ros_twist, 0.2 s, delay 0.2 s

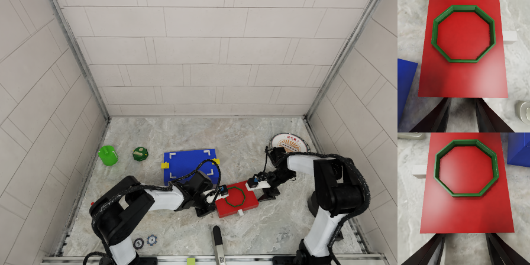R 276 -188 17, -14 55 -82, 97 26 0, 66. L 225 2 16, 15 -55 -82, -96 -26 0, 40. Camera -122 66 886, 65 -1 -76, -1 -100 1

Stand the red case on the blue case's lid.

right_twist: {linear: {x: -0.005, y: 0.005, z: 0.000}, angular: {x: -0.01, y: 0.04, z: 0.04}}
right_gripper: {position: 0.030}
left_twist: {linear: {x: 0.000, y: 0.000, z: 0.000}, angular: {x: 0.00, y: 0.00, z: 0.00}}
left_gripper: {position: 0.029}
